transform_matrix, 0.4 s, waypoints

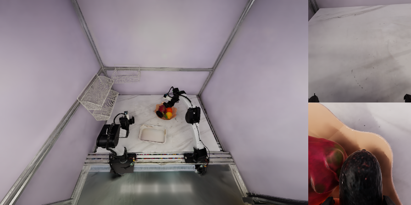R 519 -108 77, 14 47 -87, 87 -48 -12, 53. L 366 327 60, 90 13 -42, 10 -99 -8, 93. Camera -130 68 890, 64 -2 -77, -1 -100 2
right matrix: 0.472 0.871 0.138 0.519 0.741 -0.477 0.473 -0.108 0.477 -0.121 -0.870 0.077; gripper: 0.053
left matrix: 0.429 0.103 0.897 0.366 -0.031 -0.991 0.129 0.327 0.903 -0.083 -0.422 0.060; gripper: 0.093

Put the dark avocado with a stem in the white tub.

right matrix: 0.484 0.861 0.157 0.524 0.741 -0.499 0.449 -0.106 0.465 -0.101 -0.879 0.065
left matrix: 0.429 0.104 0.897 0.366 -0.031 -0.991 0.129 0.327 0.903 -0.083 -0.422 0.060
